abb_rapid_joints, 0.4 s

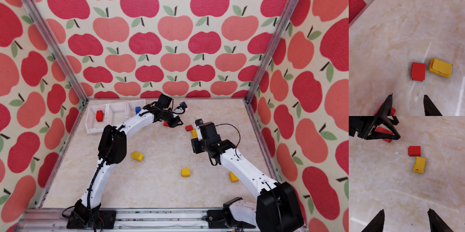R joints 23 71 47 -26 2 5, 315 -180 132, 61 20 -77, 30 -96 -2, 58. L joints -33 141 125 -34 21 25, 489 -91 85, 30 -63 -72, -91 -41 -2, 44. Camera -132 -66 873, 64 1 -77, 0 -100 -1
T_ROB_R: MoveAbsJ [22.7,70.6,47.0,-26.0,2.5,5.1], vmax, fine, tool0;
T_ROB_R: g_MoveTo 58.2;
T_ROB_L: MoveAbsJ [-33.3,141.0,124.8,-33.9,20.8,24.5], vmax, fine, tool0;
T_ROB_L: g_MoveTo 43.9;

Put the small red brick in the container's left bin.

T_ROB_R: g_MoveTo 58.1;
T_ROB_L: MoveAbsJ [-34.6,145.8,129.3,-35.0,24.2,27.7], vmax, fine, tool0;
T_ROB_L: g_MoveTo 44.5;
